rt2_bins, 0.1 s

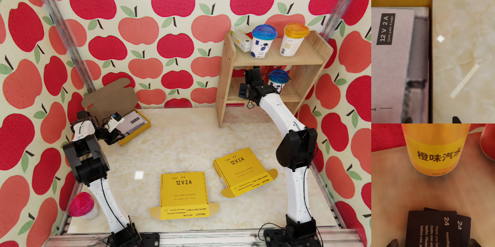R 617 -241 236, 76 -25 -60, -29 -96 3, 61. L 478 422 88, 47 -51 -72, -74 -68 0, 32. Camera -132 100 888, 64 -1 -77, -3 -100 -1

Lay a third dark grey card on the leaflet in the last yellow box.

0 129 128 126 128 128 128 86 129 128 125 128 128 128 166
